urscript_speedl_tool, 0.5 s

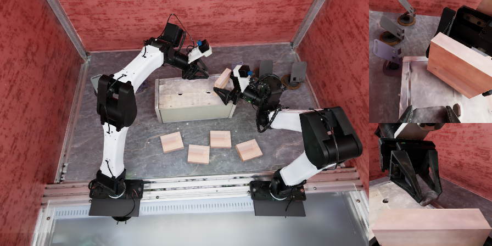R 141 651 512, -80 8 59, 59 1 81, 86. L 73 644 554, 86 52 -5, 1 -11 -99, 35. Camera 845, -1 89 46, 100 1 0

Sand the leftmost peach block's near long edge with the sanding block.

speedl(in_tool([0.061, 0.045, -0.022, -0.17, -0.13, 0.06]), a=5) # right
rq_move(133) # right
speedl(in_tool([-0.123, 0.022, -0.037, 0.17, -0.05, -0.02]), a=5) # left
rq_move(171) # left
